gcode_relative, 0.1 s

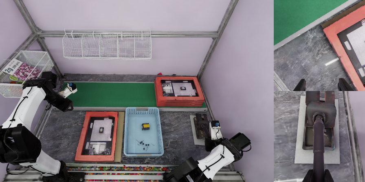R 179 -464 102, 60 -13 -79, -6 -99 12, 13. L 330 322 185, 20 -13 -97, -50 -86 1, 47. Camera -108 -61 873, 63 0 -78, 0 -100 1

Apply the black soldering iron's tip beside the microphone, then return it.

T1 G91 G1 X-6.5 Y0.4 Z4.7 A-0.3 B-0.1 C0.2 S0.0
T2 G91 G1 X0.0 Y0.0 Z0.0 A0.0 B0.0 C0.0 S48.2
